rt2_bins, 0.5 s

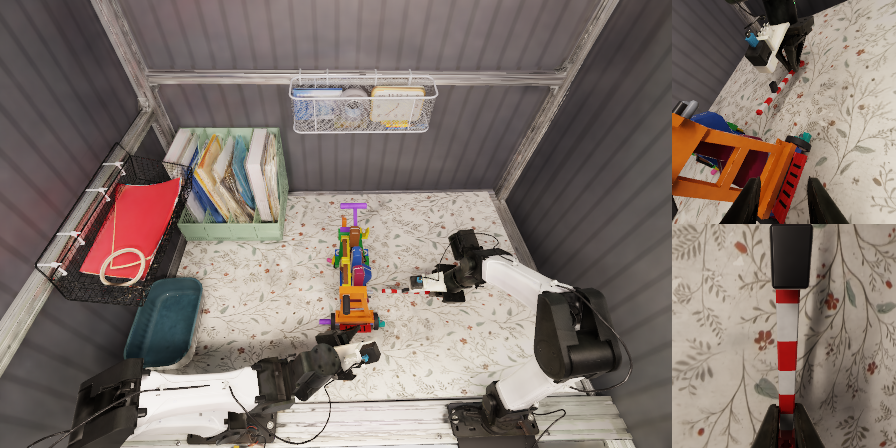R 311 -221 53, 17 31 -93, 98 3 19, 9. L 151 10 152, 63 -67 -40, -75 -38 -55, 32. Camera -107 67 894, 63 -1 -78, -2 -100 0

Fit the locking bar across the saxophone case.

0 123 148 155 196 121 103 255 128 128 128 128 128 128 163
